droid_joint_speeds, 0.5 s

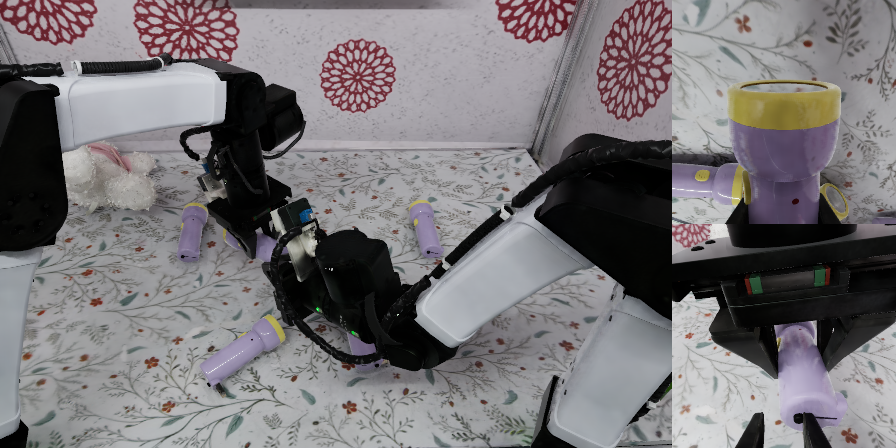R joints 57 92 27 47 16 9, 259 15 119, 73 62 -29, 64 -77 -5, 23. L joints -38 120 104 -73 5 -81, 313 44 110, -2 -8 -100, 68 -73 5, 36. Camera -190 -38 574, 76 -5 -65, -5 -100 1

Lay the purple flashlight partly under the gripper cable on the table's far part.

[0.05, -0.84, -0.15, -1.15, 0.46, 0.42, 0.31, 0.08, 0.11, 0.15, -0.13, -0.07, 0.32, 1.00]
